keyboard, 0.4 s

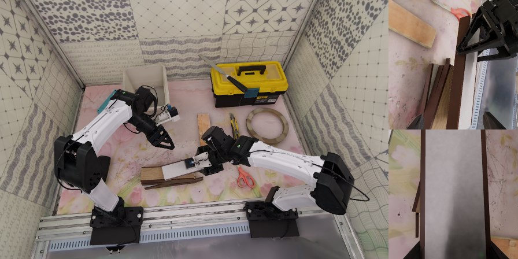R 24 785 324, -52 84 13, -26 -30 92, 60. L -95 718 377, 65 71 -27, 35 -59 -73, 61. Camera 920, 0 85 52, 100 0 0

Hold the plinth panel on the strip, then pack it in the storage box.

R> d16 w6 i7 q2 j2 x41 L> d18 f4 s8 k3 l2 x1
